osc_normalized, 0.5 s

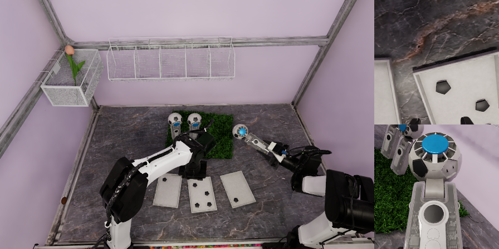R 365 -255 137, 70 70 -12, 67 -59 45, 47. L 269 37 78, 8 -5 -100, -15 -99 4, 33. Camera -120 67 878, 64 -1 -77, -2 -100 -1

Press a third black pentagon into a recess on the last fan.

[-0.020, -0.043, 0.003, -0.065, -0.110, 0.036, 0.97, 0.000, -0.013, -0.166, 0.028, 0.032, -0.047, 0.32]
